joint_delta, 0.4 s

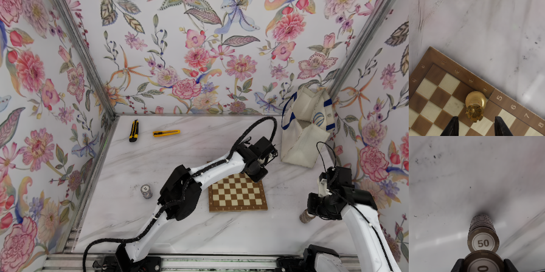R joints -14 55 42 -61 1 2, 179 -345 113, 27 -8 -96, -26 -97 1, 38. L joints -54 138 123 -49 0 0, 339 -160 87, 26 -37 -89, -81 -59 0, 35. Camera -123 54 888, 64 1 -77, 1 -100 0

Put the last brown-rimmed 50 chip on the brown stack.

R498503488516500499489 L501507499507503494501
